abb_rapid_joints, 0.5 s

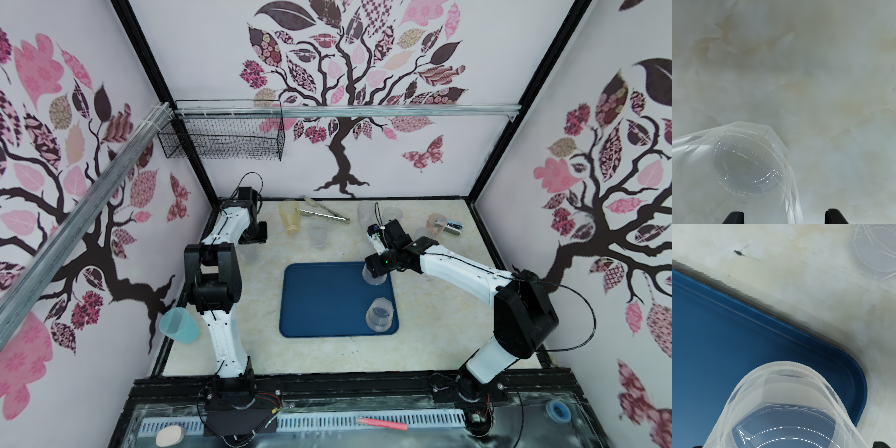R joints 34 95 68 -33 4 6, 344 -87 117, 45 23 -86, 44 -90 -1, 69. L joints 0 117 96 -52 -4 -4, 460 335 94, 29 10 -95, 13 -99 -7, 35. Camera -132 69 878, 64 -2 -76, -3 -100 1
T_ROB_R: MoveAbsJ [34.2,94.5,67.7,-33.0,3.6,6.4], vmax, fine, tool0;
T_ROB_R: g_MoveTo 68.6;
T_ROB_L: MoveAbsJ [0.4,117.4,96.2,-51.6,-4.5,-4.2], vmax, fine, tool0;
T_ROB_L: g_MoveTo 35.1;

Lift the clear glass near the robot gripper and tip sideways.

T_ROB_R: MoveAbsJ [34.2,96.9,64.7,-27.6,3.2,6.6], vmax, fine, tool0;
T_ROB_R: g_MoveTo 27.4;
T_ROB_L: MoveAbsJ [0.6,118.9,94.1,-46.4,-3.7,-4.1], vmax, fine, tool0;
T_ROB_L: g_MoveTo 36.3;
